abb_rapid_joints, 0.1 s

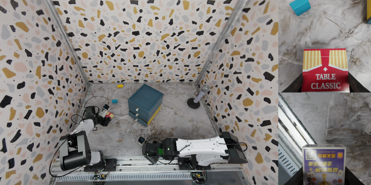R joints 85 81 55 -48 9 29, 53 -14 97, 19 26 -95, 82 -58 1, 59. L joints 13 79 35 -16 25 37, 312 305 56, 55 -32 -77, -50 -87 1, 65. Camera -121 67 885, 64 -2 -77, -1 -100 1
T_ROB_R: MoveAbsJ [85.1,80.8,55.5,-47.8,8.9,29.2], vmax, fine, tool0;
T_ROB_R: g_MoveTo 58.6;
T_ROB_L: MoveAbsJ [13.3,79.0,35.2,-15.8,25.5,37.4], vmax, fine, tool0;
T_ROB_L: g_MoveTo 64.9;

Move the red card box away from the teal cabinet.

T_ROB_R: g_MoveTo 18.1;
T_ROB_L: MoveAbsJ [13.4,79.8,34.3,-13.8,25.3,37.4], vmax, fine, tool0;
T_ROB_L: g_MoveTo 23.9;
